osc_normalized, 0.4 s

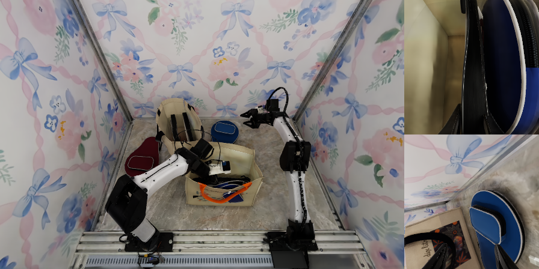R 628 -178 123, 44 74 -51, -27 -44 -86, 56. L 222 17 148, -8 -58 -81, -100 1 9, 24. Camera -112 80 900, 63 0 -78, 0 -100 0

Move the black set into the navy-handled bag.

[0.000, 0.000, 0.000, 0.000, 0.000, 0.000, -0.19, 0.000, -0.007, -0.002, -0.008, 0.000, -0.009, 1.00]
